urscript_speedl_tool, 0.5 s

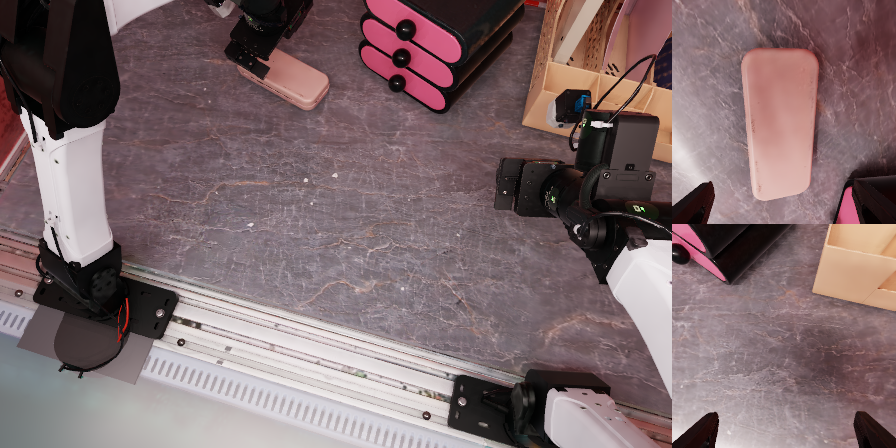R 271 579 323, 3 76 65, 100 0 -4, 85. L -94 607 568, 3 96 27, 54 -24 81, 89. Camera 704, 0 92 40, 100 0 0

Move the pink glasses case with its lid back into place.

halt
